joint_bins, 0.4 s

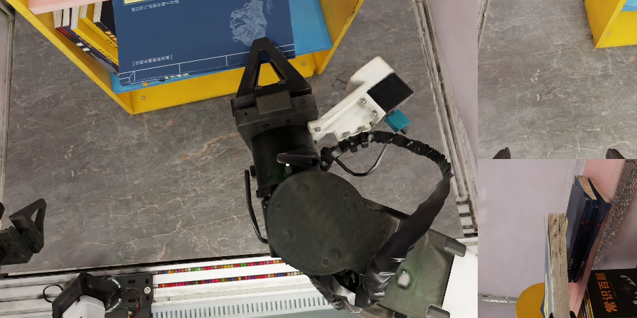R joints 63 80 91 -16 59 83, 298 -45 477, 100 7 -6, -5 -18 -98, 7. L joints 41 41 56 -67 28 31, 188 358 244, 70 -1 -71, 0 -100 1, 66. Camera 142 -7 756, 18 -1 -98, -9 -100 0

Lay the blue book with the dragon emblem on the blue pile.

127 127 131 133 125 129 0 128 128 128 128 128 128 180
